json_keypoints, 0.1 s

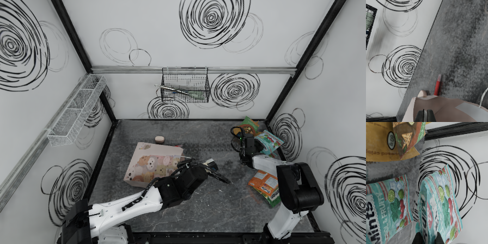R 447 -374 131, 60 -70 -39, 13 -39 91, 10. L 275 20 253, 88 -21 -43, -48 -39 -79, 4. Camera -75 64 892, 67 0 -74, 0 -100 1
{"right": {"points": [374.8, -290.5, 177.6, 445.4, -368.2, 117.6, 449.2, -379.9, 144.6]}, "left": {"points": [169.4, 45.8, 304.5, 269.3, 15.7, 244.1, 280.5, 24.8, 262.7]}}

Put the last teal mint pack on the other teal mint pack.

{"right": {"points": [374.5, -292.0, 168.7, 438.1, -376.0, 109.8, 442.0, -386.1, 134.4]}, "left": {"points": [168.0, 46.2, 304.7, 268.1, 14.8, 245.6, 277.8, 22.6, 261.2]}}
